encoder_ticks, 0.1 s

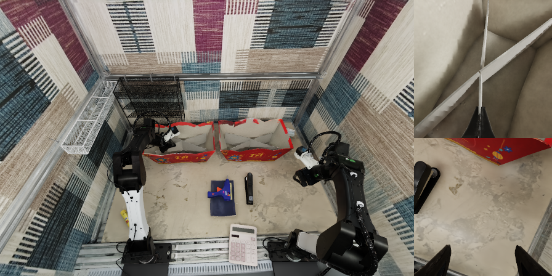R joints -24 72 67 -66 -17 -47, 265 -370 194, 40 14 -91, 42 -91 5, 77. L joints 4 129 106 -46 38 61, 516 240 93, 32 -58 -75, -89 -46 -2, 2. Camera -106 46 903, 64 0 -77, -1 -100 -1
1774,2867,2812,1302,1851,1513,77,2098,3519,3251,1528,2477,2737,2

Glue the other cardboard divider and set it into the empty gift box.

1773,2874,2817,1290,1831,1512,78,2093,3522,3233,1537,2477,2738,0
